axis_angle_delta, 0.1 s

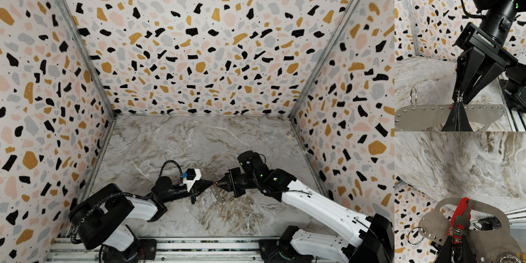R 202 -46 171, 24 67 -71, -85 -21 -48, 13. L 198 -6 181, 24 -97 3, -97 -24 10, 2. Camera -121 57 875, 64 -1 -76, 0 -100 2

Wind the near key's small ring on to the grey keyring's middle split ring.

right position: 0.2 -0.1 0.8; rotation: -0.48 -0.88 -0.01 1.6; gripper: 1.2
left position: 0.2 0.1 -0.1; rotation: 0.46 0.61 0.64 0.4; gripper: 0.0
